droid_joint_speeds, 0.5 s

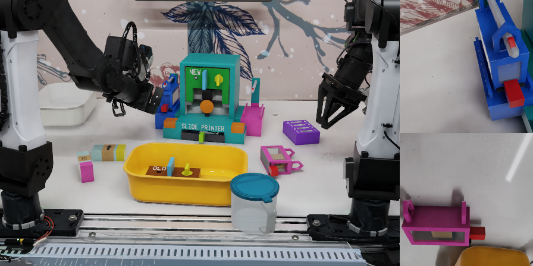R joints -8 85 66 -77 -23 73, 230 -270 124, -5 42 -91, -99 -12 0, 31. L joints -25 94 41 27 -12 8, 421 152 113, 88 -17 -43, -29 -93 -22, 94. Camera -704 -27 467, 93 2 -37, 3 -100 0

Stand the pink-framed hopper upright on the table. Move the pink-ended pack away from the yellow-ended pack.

[0.06, -0.01, -0.12, 0.14, 0.01, 0.10, 0.69, 0.63, -0.38, 0.03, -1.05, 0.52, 1.61, 0.00]
